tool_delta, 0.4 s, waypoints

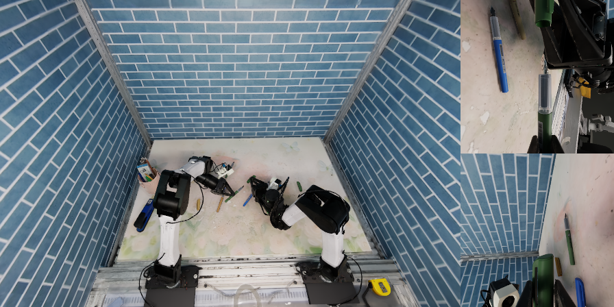R 114 805 496, -41 14 90, 10 99 -11, 17. L 10 804 422, 85 43 -31, 31 -88 -36, 10. Camera 906, 0 77 64, 100 0 0

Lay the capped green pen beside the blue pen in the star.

R483499492500496499483 L500500500500500500490
